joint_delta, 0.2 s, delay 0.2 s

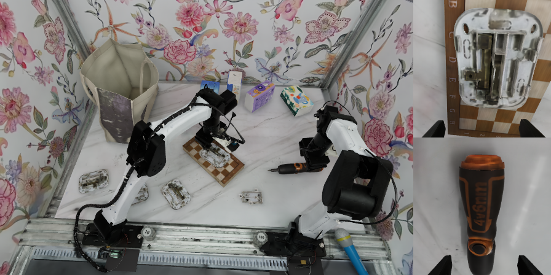R joints -14 93 67 -63 0 67, 276 -371 83, 2 0 -100, -99 -15 -2, 62. L joints -43 136 129 -81 -1 82, 345 -12 87, 4 0 -100, -82 58 -4, 68. Camera -150 -14 859, 55 2 -83, 4 -100 0

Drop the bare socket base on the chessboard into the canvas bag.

R500500500500500500501 L496496493481513503501
